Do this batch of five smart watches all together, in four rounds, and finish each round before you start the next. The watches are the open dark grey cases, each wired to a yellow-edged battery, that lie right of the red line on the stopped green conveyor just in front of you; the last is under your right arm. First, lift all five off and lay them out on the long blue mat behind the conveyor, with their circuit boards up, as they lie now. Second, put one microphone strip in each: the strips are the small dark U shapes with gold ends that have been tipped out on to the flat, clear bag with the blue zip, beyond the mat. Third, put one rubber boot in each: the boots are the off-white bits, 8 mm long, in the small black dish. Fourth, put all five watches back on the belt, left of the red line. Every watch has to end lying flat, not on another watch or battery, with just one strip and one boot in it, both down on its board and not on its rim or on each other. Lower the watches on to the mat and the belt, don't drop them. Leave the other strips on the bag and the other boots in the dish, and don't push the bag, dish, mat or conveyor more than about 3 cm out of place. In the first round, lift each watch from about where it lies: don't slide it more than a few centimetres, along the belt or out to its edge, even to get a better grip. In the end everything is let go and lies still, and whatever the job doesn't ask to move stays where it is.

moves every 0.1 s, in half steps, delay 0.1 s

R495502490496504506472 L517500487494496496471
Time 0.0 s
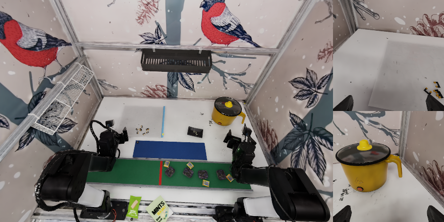C549 R606670356537516592593499463092 L434679369491532594599496511092

R491504482491508511472 L533500476488492493471
R486506469487514519485 L552498461479488489485
R482508463481518523500 L558498451473482487500
R484518461477520525500 L549506449469476488500
R488524459473524525500 L545514446465470488500
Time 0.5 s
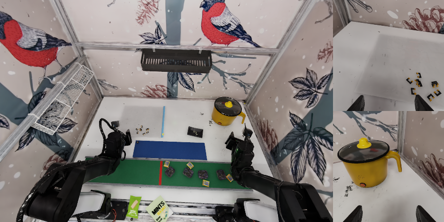C549 R603669352539522589591505459064 L445677363493540591599492511064

R490528454471524526500 L539522440461468488500
R490528452471524526500 L537522438463468488500
R491526450471526526500 L535516436463466490500
R489524448473526525500 L537512434465466490500
R489522448473526525500 L535510436465466490500
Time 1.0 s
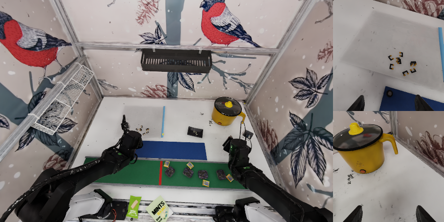C549 R599671346543540581585513448064 L460677354490558581597486522064

R489518446473526525500 L533516434464466492500
R491514444475528525500 L532520430462466494500
R489512444475526523500 L533518432464468496500
R491512442475526523500 L535514432466470496500
R491512440475526523500 L536512430466470494500
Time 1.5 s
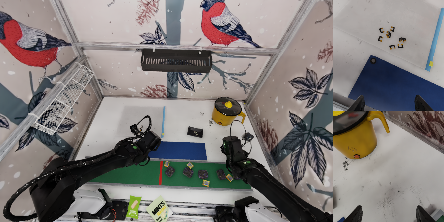C549 R595673339543559568575519437064 L475678344488574566591482536064

R489512442477526521500 L537510432466472494500
R485514443475524523500 L540510430464472494500
R483514441473524523500 L542512430464472494500
R483512443473522523500 L542512430464474494500
R481512443473522523500 L544510428462476494500
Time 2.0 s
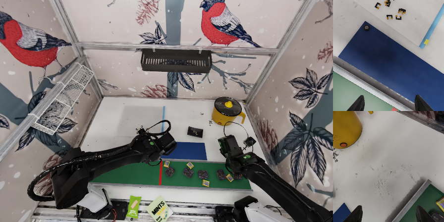C549 R592675331542572555563521425064 L488678334488586550585482550064

R481512441473522525500 L544508428462476494500
R481510441473520523500 L544506430464476496500
R481510441473522525500 L544510428462476496500
R479510439473522525500 L546512425460476496500
R481510443473520523500 L540512430462478496500
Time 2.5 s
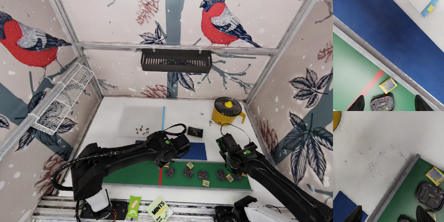C549 R588677323534585541549520415064 L503678324494595532577484562064

R477512441471520526500 L539524432458476494500
R477512441469522528500 L535534434458476494500
R481510449473518523500 L523532447464480498500
R483514449471520526500 L512540457468482500500
R485516449471522526500 L502540468472486499500
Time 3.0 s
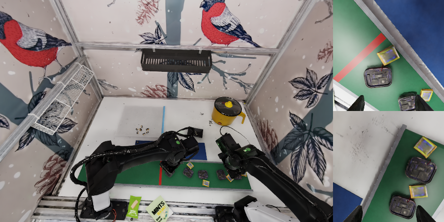C549 R582680315521595525536516408064 L513683314500600509568493573064

R488512457473520521500 L499534478478488499500
R490516460475518521500 L491528482484492503500
R492516466475516519500 L485522489488494507500
R494518468477514517500 L482518491492494508500
R492518468477512515500 L480516493493496510500
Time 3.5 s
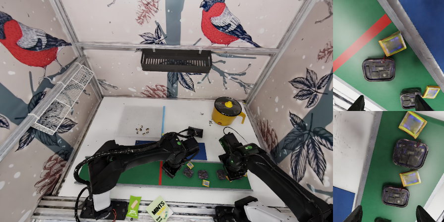C549 R580683312510599514524511403064 L516685312504600503565495575064

R494514470481508511500 L478516493493496510500
R499516472482508509500 L478516493493496512500
R501518474482508509500 L480514493495496510500
R503522474482508509500 L482510493497498510500
R503520478482506507500 L486504493498498506500
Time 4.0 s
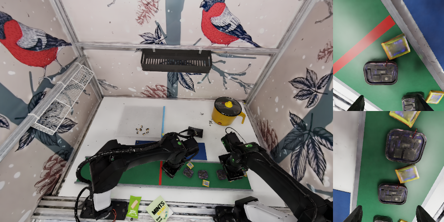C549 R579685310503600507517507402064 L515687312502600501564498576064

R501514478486504505500 L492500496
R501508480488500503500 L496500498
R503504480490498501500
R505504480490498499500
R505504478490498499500
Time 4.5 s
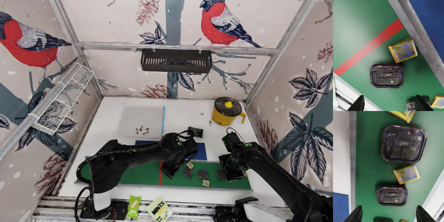C549 R579687310499600505515505401064 L513688311500600500564500577064

R505504480490498499500
R505504482492500498500
R503502486494500498500
R502500492
hold
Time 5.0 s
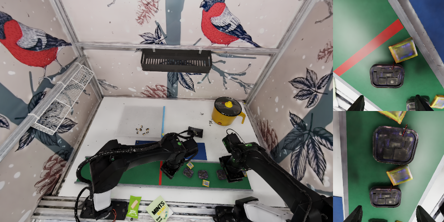C549 R579687308500600501515501401064 L513688311500600500564500577064

hold
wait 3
R492510506 L490504507
R487520511502498500500 L479512511500502500500
R489518511 L480510509
R487522511 L491512511
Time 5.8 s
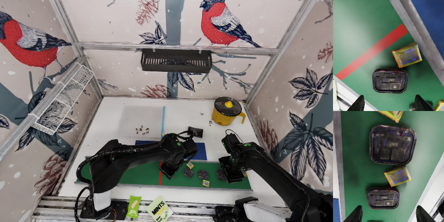C549 R579689307500600499516499401064 L511690311497600499563503577064

R487522515 L505510510504504492500
R487524513 L506514508504504492500
R489520513 L506510508502504494500
R493516512 L509508510502502492500
R495516512 L509510510502502494500
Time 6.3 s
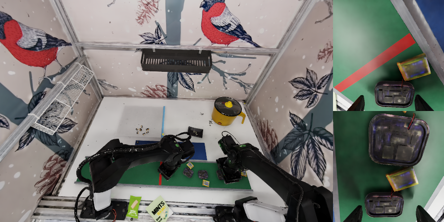C549 R577693308500600499517499401064 L510693311497600499564503577064

R494518508 L504516508
R496518508 L504518506
R496514508 L504516506
R494508508 L504512506
R496504508 L504510506
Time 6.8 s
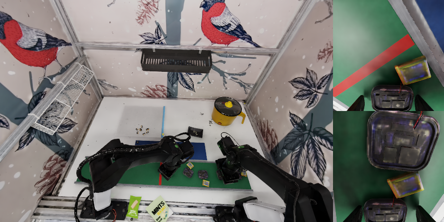C549 R577695308500600499516499401064 L510695312499600500564501577064

R496504508 L502508506
R496502506 L500510504
R496502506 L500508502
R498502504 L500504500
hold
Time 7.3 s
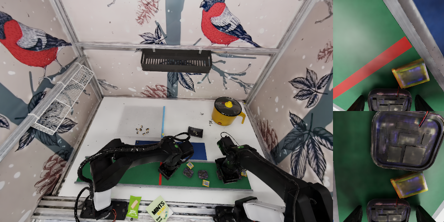C549 R577695309500600500516500401064 L510696312499600500564501577064

hold
hold
hold
R500500500500498500482 L502500500500500498482
R500500500500498500482 L502500500500500498482
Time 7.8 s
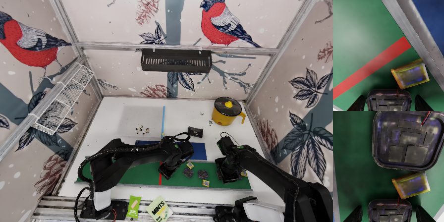C549 R577696309500600501515501401060 L510696313499600500565500576060

R500500498500498500491 L500500500500500500491
hold
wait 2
R500500500500498500490 L500498500500500500489
R500500500500498500490 L500498500500500500489
R500500500500498500491 L500498500500500500490
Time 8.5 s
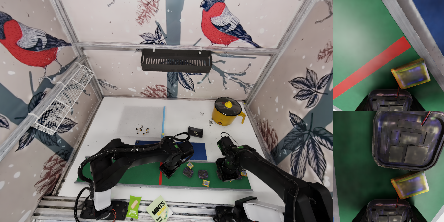C549 R577696309500600501515501401049 L510696313500600500565500576049

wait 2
R500484500 L500486500
R500468500 L500472500
R492460506500494500490 L500456500
R483454515500488500490 L500442502
R467462528502474500490 L492444508502504498490
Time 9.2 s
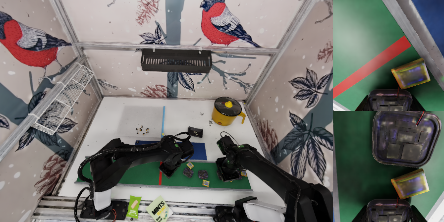C549 R576692309500600501519501402049 L510693313499600499565501576049

R458474532500464500490 L483448515502510498490
R450486539498456500490 L465456526502522498490
R446490543500454500490 L458462536502534496490
R444488549502452500490 L450468543502542496490
R441488551504450502490 L444476543502548498490
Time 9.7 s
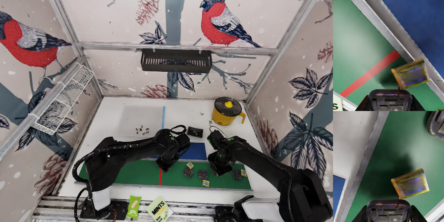C549 R567691314501600498542498409049 L506689318499600499571501571049

R441488555506450502490 L440484539500552498490
R441490557506448504490 L440486539500554498490
R441490557504448504490 L442484541502554498490
R439490557504448504490 L446482543502554498490
R437492555504448504490 L448482543502556496490
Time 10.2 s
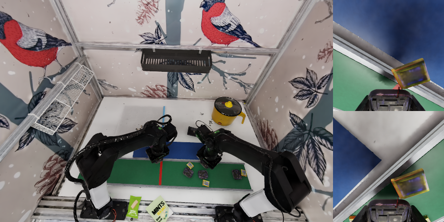C549 R556690323501600498569498428049 L493689327499600498587502550049

R437492551504446502490 L446484543502556498490
R438492549504446502490 L444484541504556498490
R440492549502446502490 L444484541504556498490
R442492549502446502490 L448488541504556498490
R442492547500446500490 L450490543504556496490
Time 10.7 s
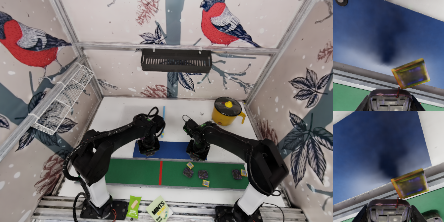C549 R544690332500600500589500455049 L482689337499600498597502523049

R446496543500446500490 L462498536504550498490
R448500539500446500490 L472506530504542498490
R458510532500454500490 L485524523504530498490
R463516528500460500490 L491542518504520498490
R475528521500474500490 L497552514504512498490
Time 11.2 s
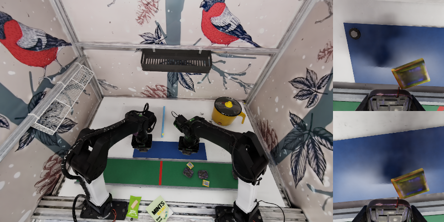C549 R534692339500600500599500486049 L474690342499600497600501500049

R481532517500484500490 L503548512504506498490
R485532517502494502490 L507536516508504498490
R485526517 L509524518508502496490
R489526515 L509520516508502496490
R490526509 L507518514506502498490
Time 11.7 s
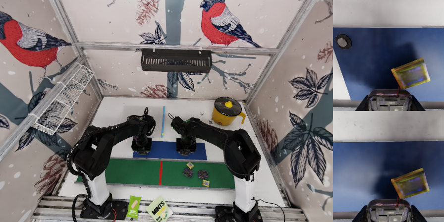C549 R531697341501600499600499494049 L473698342499600497600501497049

R494528506 L505518512
R494526506 L505518510
R492526506 L505518510
R492526506 L502518508
R494520506 L502512508
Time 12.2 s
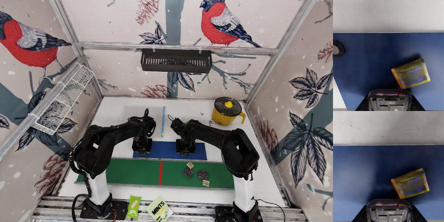C549 R531701341500600499600500495049 L473701342499600497600501496049

R494514506 L502508508
R494510506 L502506508
R494510506 L502506508
R494510506 L502506508
R494510506 L502506508
R494510506 L502506508
R496510506 L502506508
R496508504 L502506508
R496504504 L502502508
R496498504 L502498508
R496498504500500500516 L502498508504500498516
R496498504500500500516 L502498508504500498516
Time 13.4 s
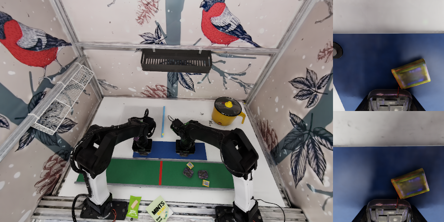C549 R531702341500600499600500495052 L473702342499600498600500496052

R496498504500500502512 L502498508504500500511
R498496502 L502496504
R498496502 L502496502
R498496502 L502496502
R498478502 L502480502
R498458502 L502462502
R500436500 L502442502
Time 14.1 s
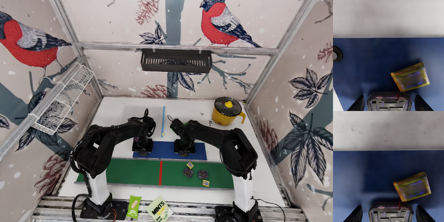C549 R530701342500600500600500495064 L473702343500600498600500496063

R502420496 L502424504
R521416483 L521422489502504500500
R541414472 L539428474502510500500
R564428461 L560448457500514500500
R578444454 L571464448498516500500
